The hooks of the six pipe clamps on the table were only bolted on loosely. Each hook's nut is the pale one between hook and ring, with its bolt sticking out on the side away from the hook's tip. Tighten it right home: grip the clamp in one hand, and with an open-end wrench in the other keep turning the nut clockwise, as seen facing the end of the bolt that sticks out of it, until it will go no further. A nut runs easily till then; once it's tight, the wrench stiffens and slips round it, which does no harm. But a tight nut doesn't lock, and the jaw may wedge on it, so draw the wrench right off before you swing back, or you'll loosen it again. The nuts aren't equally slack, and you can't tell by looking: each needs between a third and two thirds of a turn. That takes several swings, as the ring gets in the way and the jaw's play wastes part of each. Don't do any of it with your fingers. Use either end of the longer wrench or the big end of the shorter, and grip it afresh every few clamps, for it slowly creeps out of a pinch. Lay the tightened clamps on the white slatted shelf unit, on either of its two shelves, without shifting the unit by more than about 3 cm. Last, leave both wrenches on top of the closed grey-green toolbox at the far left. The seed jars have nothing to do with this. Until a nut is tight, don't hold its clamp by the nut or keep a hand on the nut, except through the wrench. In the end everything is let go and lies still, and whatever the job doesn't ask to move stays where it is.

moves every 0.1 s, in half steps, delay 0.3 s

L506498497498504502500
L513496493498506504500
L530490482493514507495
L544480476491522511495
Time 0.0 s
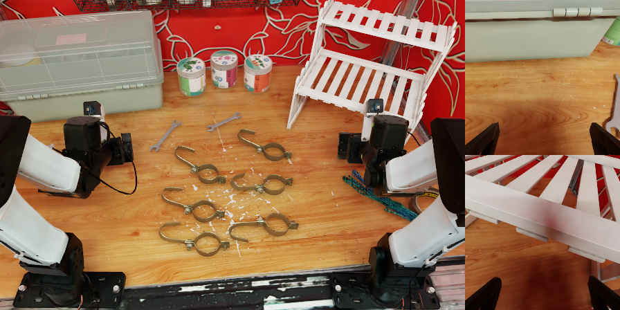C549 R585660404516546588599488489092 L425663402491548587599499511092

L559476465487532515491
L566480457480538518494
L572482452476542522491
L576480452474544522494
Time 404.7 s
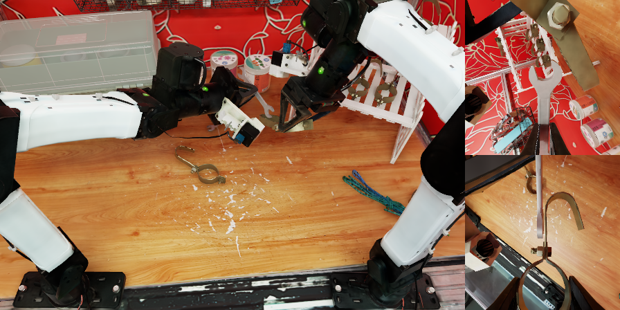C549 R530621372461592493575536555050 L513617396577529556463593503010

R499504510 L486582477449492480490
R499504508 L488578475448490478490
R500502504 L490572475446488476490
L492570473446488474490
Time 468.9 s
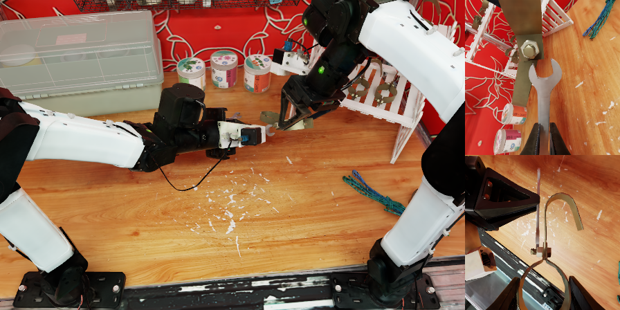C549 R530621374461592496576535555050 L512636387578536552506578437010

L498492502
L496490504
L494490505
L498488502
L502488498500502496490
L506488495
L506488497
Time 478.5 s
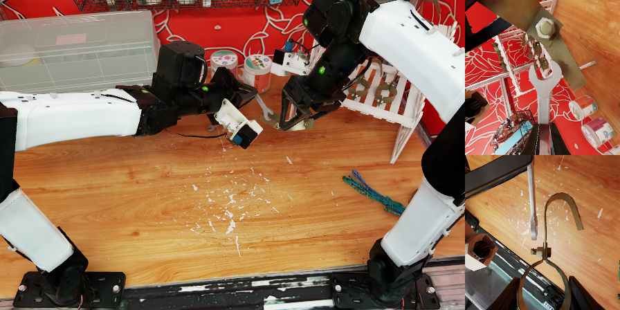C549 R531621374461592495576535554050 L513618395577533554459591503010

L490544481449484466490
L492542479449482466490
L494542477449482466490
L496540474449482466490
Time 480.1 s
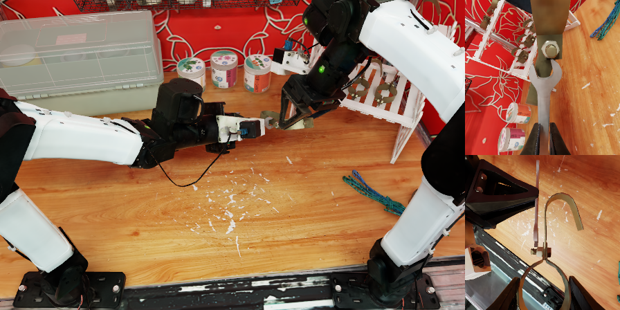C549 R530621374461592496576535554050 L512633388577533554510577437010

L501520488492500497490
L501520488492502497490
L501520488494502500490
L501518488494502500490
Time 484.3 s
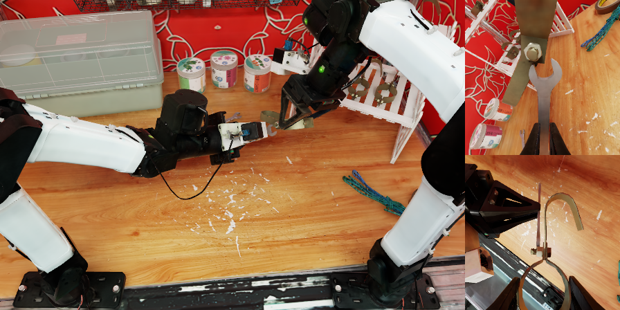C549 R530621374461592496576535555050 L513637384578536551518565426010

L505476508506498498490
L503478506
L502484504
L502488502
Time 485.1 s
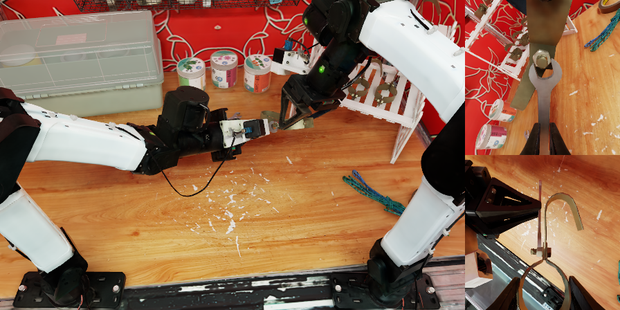C549 R530621374461592496576535554050 L514635385577535553518567428010

L498496500
L500496500
L498496500
L498496500
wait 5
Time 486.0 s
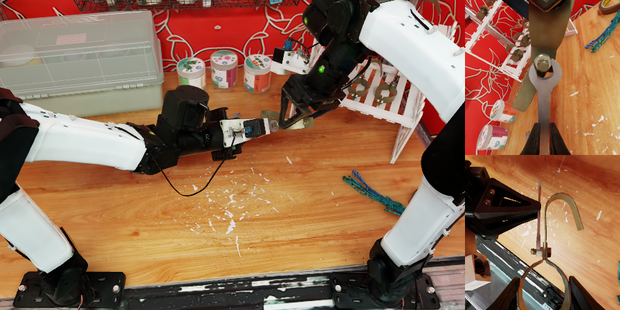C549 R530621374461592496576535555050 L514635385578535553518568429010

L502500496496498498490
L507500493492496495490
L507498493489496493490
L509496493489494493490
L506496498494498498490
L504496502502500502490
L502492506511504509490
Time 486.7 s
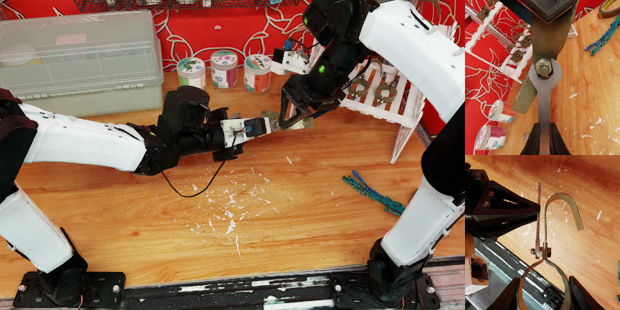C549 R530621374461592496576535555050 L515634384578534553520566427010

L499490510519508514490
L499484514530512521490
L501480514538518525490
L501476516544520528490
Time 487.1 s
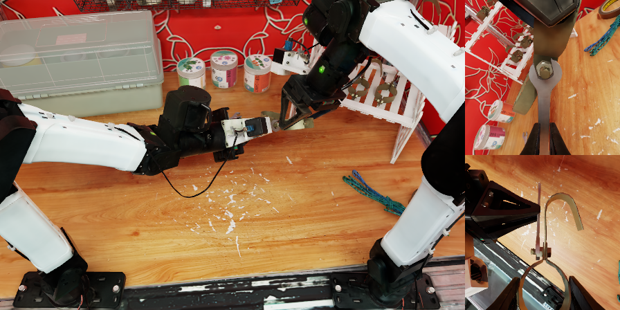C549 R531621374461592496576535554050 L515634384578535553519566428010

L503474514546522530490
L503474512548522532490
L505472510548524532490
L507472509548524532490
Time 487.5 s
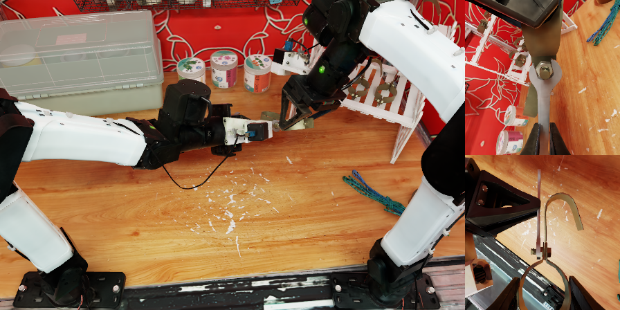C549 R531621374461592496576535554050 L515632386577535553506579439010

L507472507548524532490
L510474505546524532490
L510474503546524532490
L512474499546526532490
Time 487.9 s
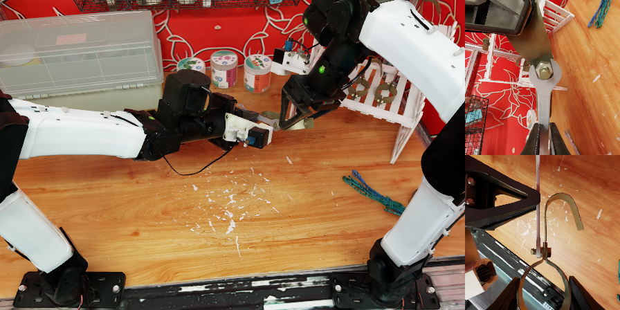C549 R531621374461592496577535554050 L515628389577534554488590459010

L512474497546526532490
L512476495545526534490
L515476493545526534490
L515480493544524532490
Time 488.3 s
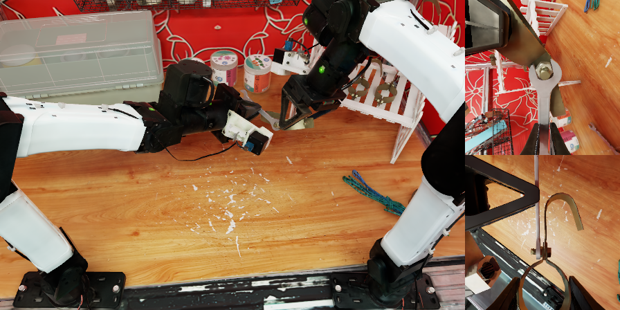C549 R531621374461592496577535554050 L516624390577534554471594482010

L513484493540522529490
R502502496 L508492495524516520490
R504502496 L504500496511510511490
R504502496 L496512500490500497490
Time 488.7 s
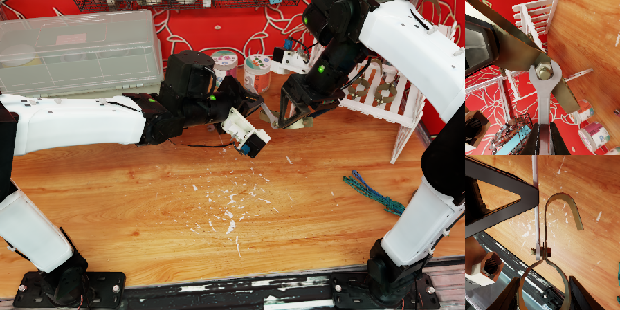C549 R530621375461592497576535555050 L517620391577534555458591503010

R504502496 L492520503477494488491
R504502496 L492522505473494486491
R504502496 L489522509475494486491
R504502496 L487518513481496490490
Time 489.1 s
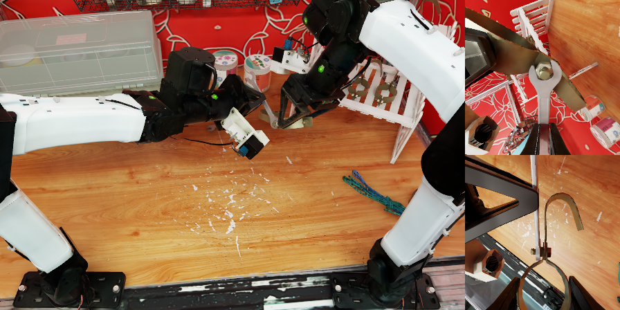C549 R530621375460592497576535555050 L517618391577533554453588513010

R504502496 L484516519487498493490
R504502496 L484514521490498495490
R504502498 L486512519492500495490
L491512513494500498490
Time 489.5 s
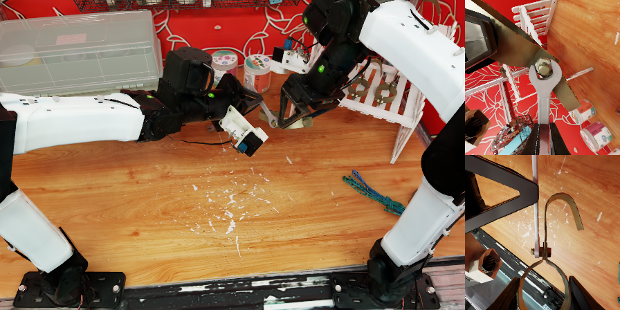C549 R530621375460592497576535555050 L516619392578534553457590504010

L498512506494502498490
L496516502490500495490
L494520502487498493490
L490530499475492486490
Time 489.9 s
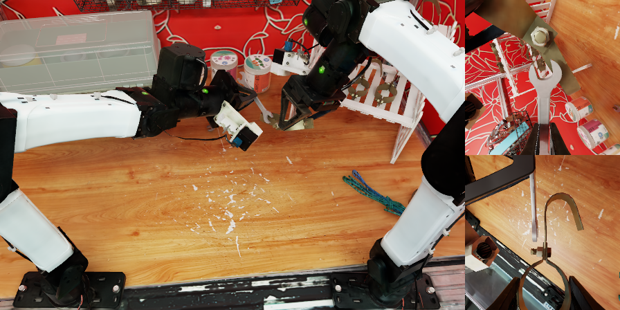C549 R530621374461592495576535554050 L513619394577534554459591502010

L488540495466490479490
L489550491458486474490
L491548489454484470490
L493542487452482468490
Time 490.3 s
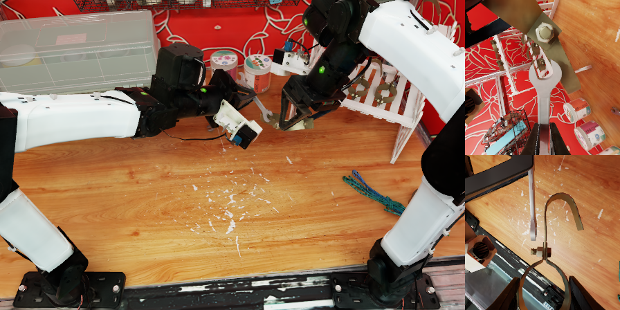C549 R531621374461592495576535554050 L513620394578534553462593497010

L495538486451480466490
L497536484451480464490
L499536482451480464490
L500534480451480464490
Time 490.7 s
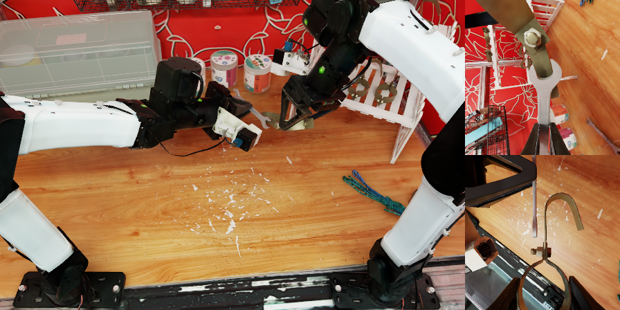C549 R531621374461592495576535554050 L511627393577535553475593475010

L502532478453480466490
L501524484464484475490
L501522486468484477490
L501520488470486479490
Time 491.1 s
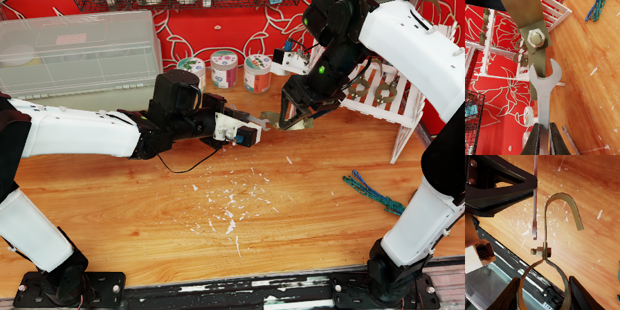C549 R531621374461592496576535555050 L510632390578535552493588452010

L501524484470486479490
L501522488475488484490
L503520488475488484490
L503520488475488484490
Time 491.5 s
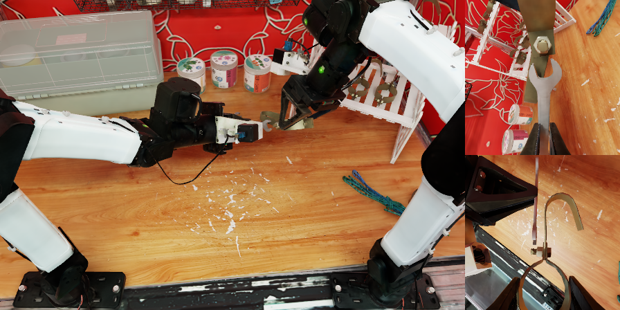C549 R530621374461592496576535555050 L511633388578534552505580440010

L503522488475488486490
L501524490481490490490
L500522494485492493490
L500518496490496495490
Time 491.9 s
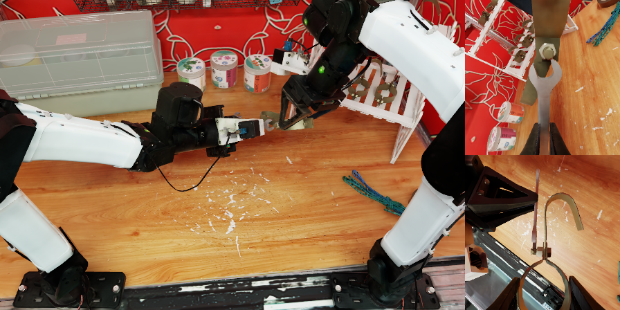C549 R530621374461592496576535555050 L512634386578534552514572432010

L500518498492496497490
L500516498
L500516498
L500516498
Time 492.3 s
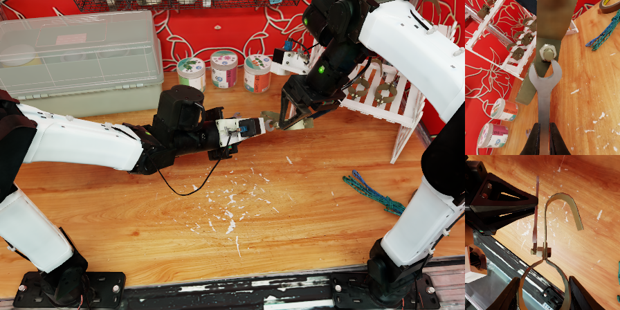C549 R530621374461592496576535555050 L512635386578534553519567428010

L500516498
L500514498
L500514500
L500512500
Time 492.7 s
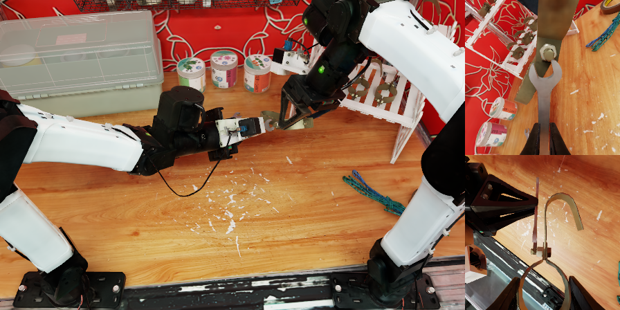C549 R530621374461592496576535555050 L512635386578534553520566428010

L498512500
L498510500
L498508500
L498504500
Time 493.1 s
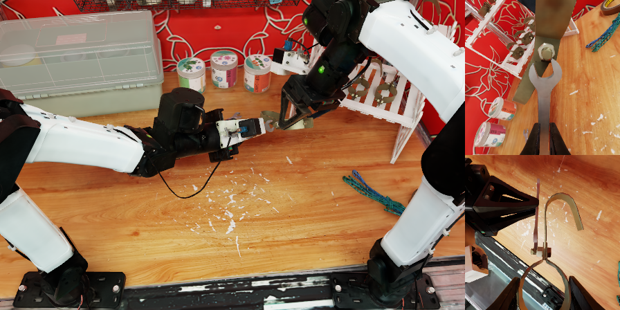C549 R530621374461592496576535555050 L512636385578534553521566428010

hold
hold
L504496498506502502490
L508490497509504507490
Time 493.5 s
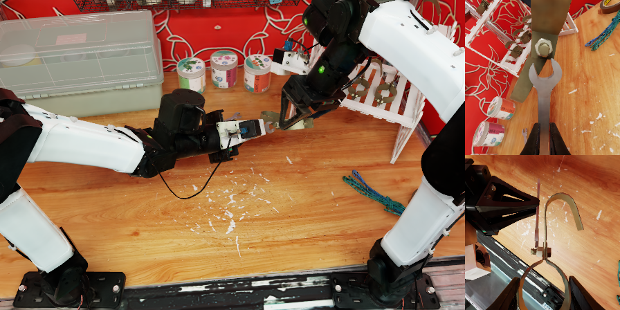C549 R531621374461592496576535555050 L512637385578534553521566427010

L510488497508504505490
L508486499506504504490
L506484502500500498490
L506482504495498494490
L508480505491496489490
L508480505487494487490
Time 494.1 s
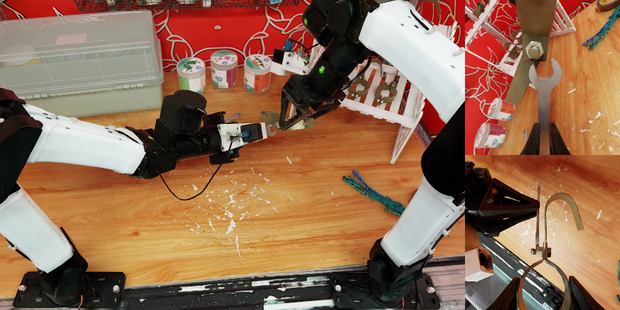C549 R531621374461592496576535555050 L513637385577535552518567428010

L508480505498498496490
L508480505510504503490
L508480505519508510490
L508480505525510512490
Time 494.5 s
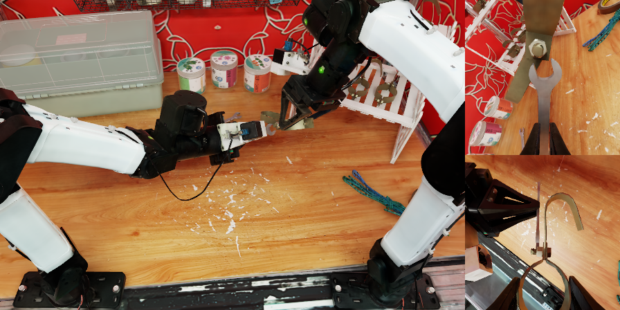C549 R531621374461592496576535555050 L513638384577536552521564426010

L508478505514504505490
L508476505500500496490
L508476505491496489490
L508476505485492485490
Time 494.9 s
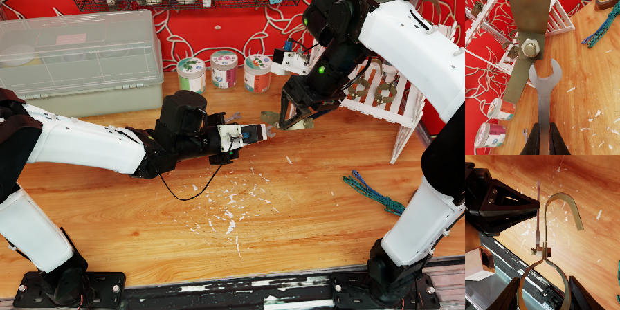C549 R531621374461592496576535555050 L513638384577536552516569429010

L510474505495496490491
L512472503504502496491
L512472503508504499490
L510472505508504499490
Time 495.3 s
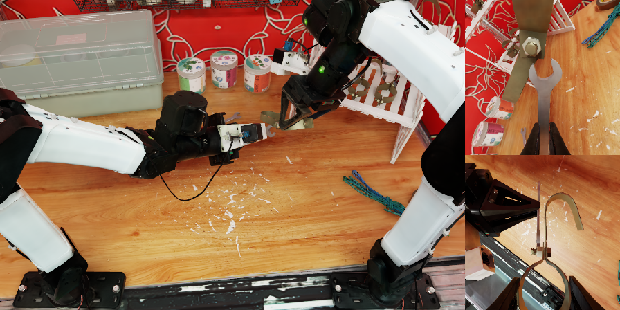C549 R531621374461592496576535555050 L513638384577536552518566427010

L510474505506502498490
L510474505506502498490
L510474505
L510474505
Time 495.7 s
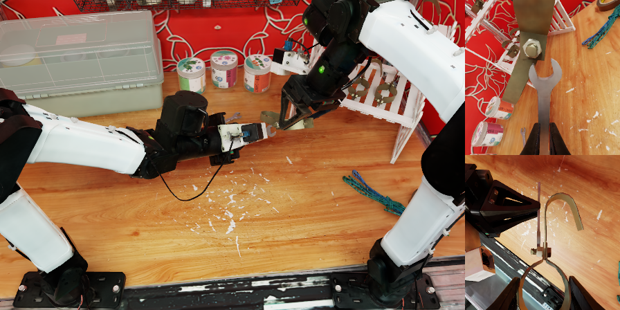C549 R531621374461592496576535555050 L513638384577536553519566427010

L508478503
L504488500
L500494500
L498496500
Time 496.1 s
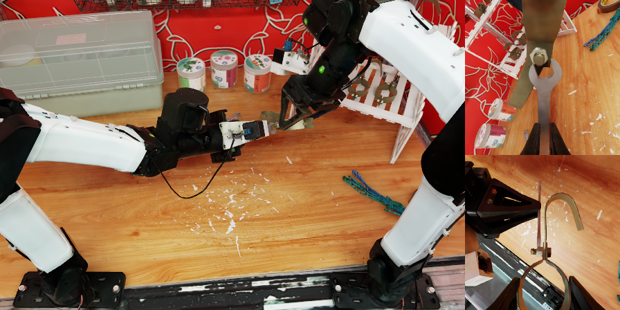C549 R530621374461592496576535555050 L514636385577535553518567428010

L498494500
L498496500
L498496500
L500494500
L498494500
L500496500
L500496500
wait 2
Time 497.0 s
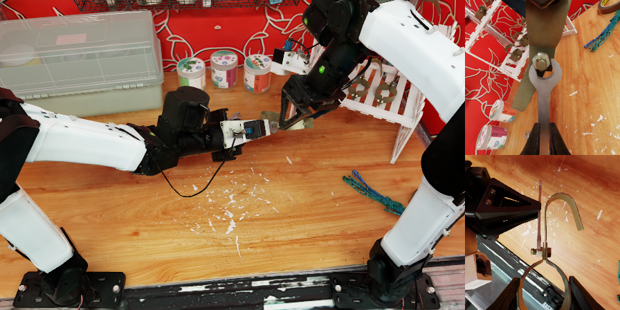C549 R531621374461592496576535555050 L514635385578535553518568428010

L502496498498498498490
L504496496494498496490
L507494493493496493490
L509494491491496493490
L508494495494498496490
L506494498500500500490
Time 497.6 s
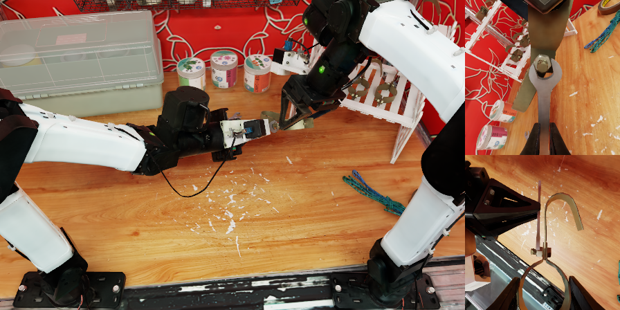C549 R531621374461592496576535555050 L514635384578535553519567428010

L502494502508504505490
L502492504513506509490
L501488508523510514490
L501484510530514521490
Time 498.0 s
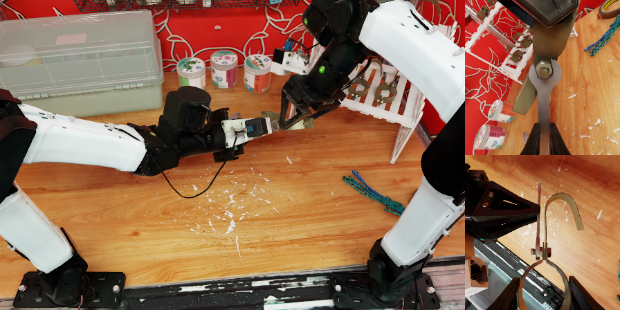C549 R531621374461592496576535555050 L515634384578535553520566427010

L501480510536518523490
L503478510540520525490
L503478508542522528490
L505478506542522528490
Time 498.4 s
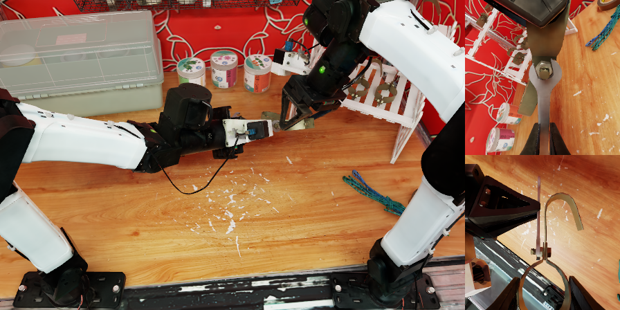C549 R531621374461592495576535554050 L515633385577535553514572432010

L506480504536520525490
L506484500528518520490
L506490498519514512490
L506496495509512507490
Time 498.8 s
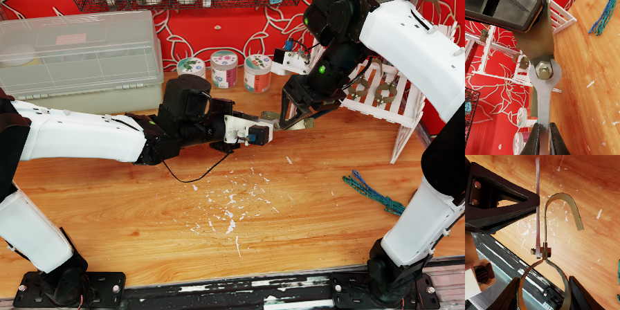C549 R531621374461592496576535554050 L515630387576535554497586449010

L507500493504510502490
L507500493502508502491
L507502493500508500490
L507502493500508500490
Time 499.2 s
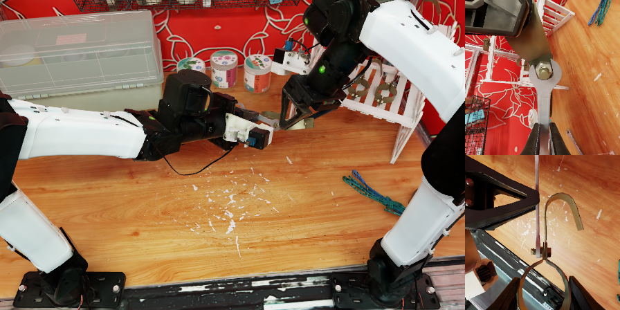C549 R531621374461592496576535554050 L515628388576534555490590458010

L507502493498506500490
L507502493
L504502494
L502502496
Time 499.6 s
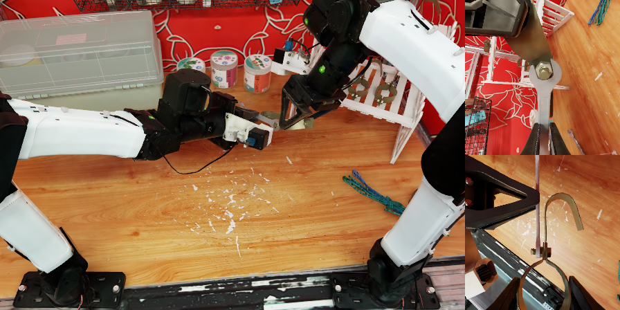C549 R531621374461592496576535554050 L515628388577534554488591459010

L502502496
L502502496
L502502496
L502502496
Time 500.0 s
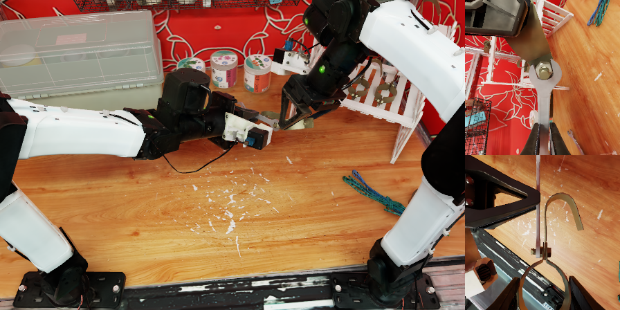C549 R531621374461592495576535554050 L515628388577534554488590459010

L502502496
L502502498
L502502498
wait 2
L502498498506504504490
L502494500511506507490
L504488502525512516490
L506482504534516523490
L506478504542518528490
L508476505546520530490
L508476503548522530490
L510476501548522532490
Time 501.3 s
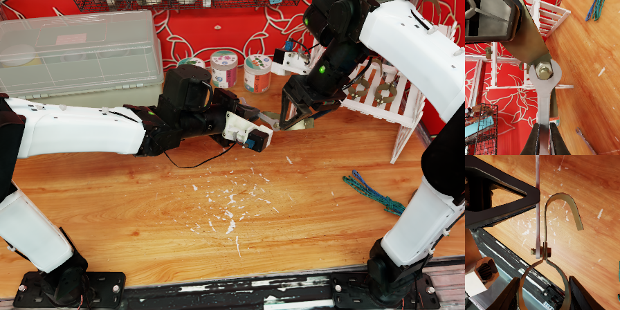C549 R531621374461592495576535554050 L515626389577535553482592466010

L510476499548522532490
L512478497548522532490
L510482495542518528490
L510486495536516525490
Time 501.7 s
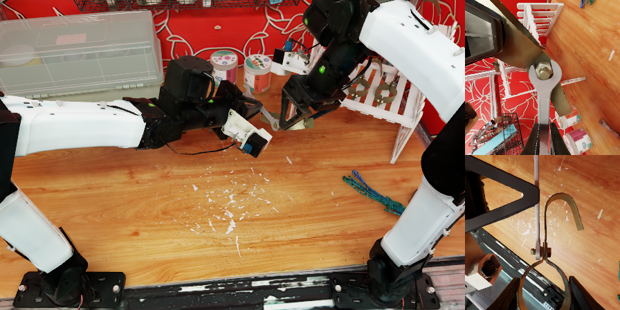C549 R531621374461592495576535554050 L516622390577534553464593492010

L504496498517508513490
L498504502502502504490
L494514505487494493490
L489520509475490486491
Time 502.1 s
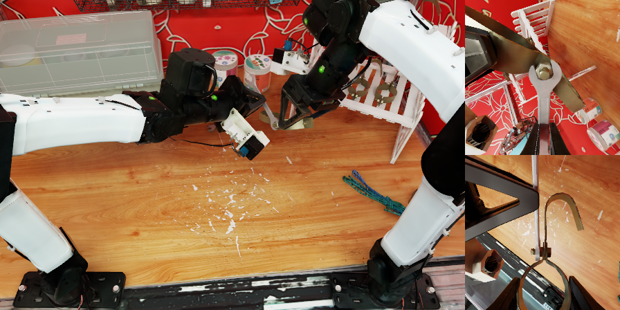C549 R530621374461592496576535555050 L517619390578534553454588512010

L485520513475490486491
L485518517481492486491
R502502496 L482516521489494491490
R503502492 L482514525493494493490
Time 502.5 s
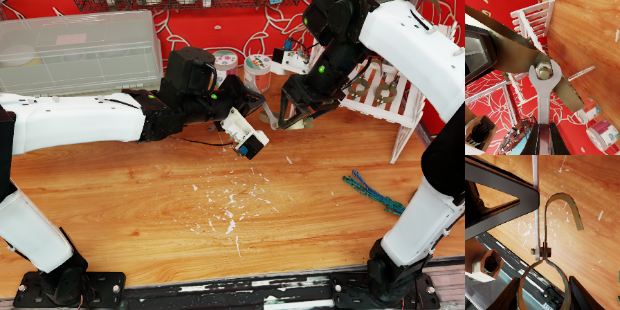C549 R530621374460592496576535555050 L517619390578535553454589509010

R501502490 L480514526496492498490
R501502490 L480514528498492498490
R503502488 L480516528498490500490
R503502490 L480516528498488500490
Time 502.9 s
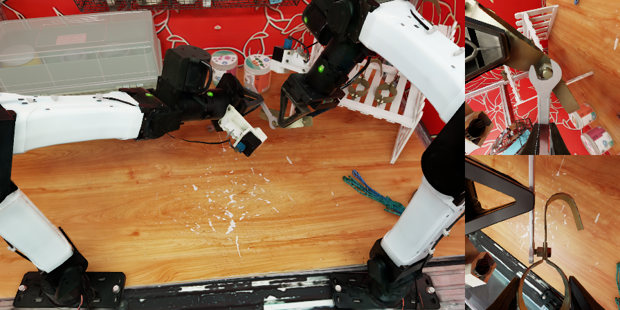C549 R530621375461592498576534555050 L516619390580534549458591504010

R501502488 L478522526492484495490
R501502488 L474526524487482493490
R501502490 L472534522477476486490
R501500492 L470540522469472481490
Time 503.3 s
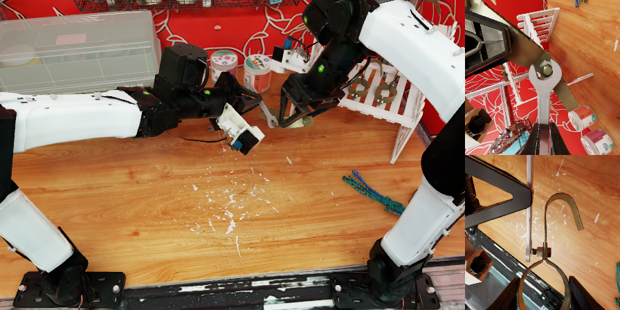C549 R530621375461592498576534555050 L516619391581534547460591503010

R498498496 L470546518462470477490
L473544516458468474490
L475542514458466470490
R498496502 L475542510456466470490
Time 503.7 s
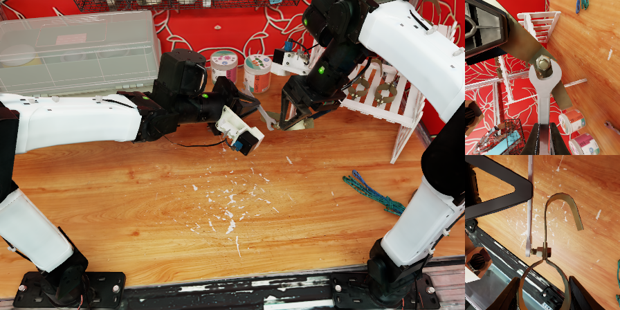C549 R531622374462592496577534555050 L515623390581535547465593491010

R498496502 L477542506456466470490
R498496502 L478542504454466472490
R498496502 L480542504454466474490
R498496502 L482540501456466474490
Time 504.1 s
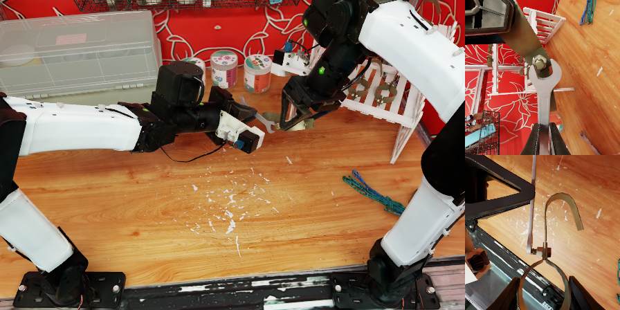C549 R531622374462592495577534554050 L514627389582534547480593468010

R498496502 L482534505467470481490
R498496504 L484532505471472484490
R498496504 L483530507473472486490
R498496504 L484532505473472486490
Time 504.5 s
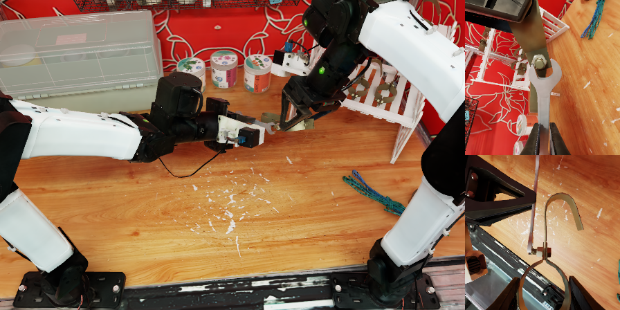C549 R531622374462592495577535554050 L513631387582534547496585447010

R498498504 L483528509481476490490
R498498504 L483528509481476490490
R498498504 L485528507479476490490
R498498504 L487528507481476490490
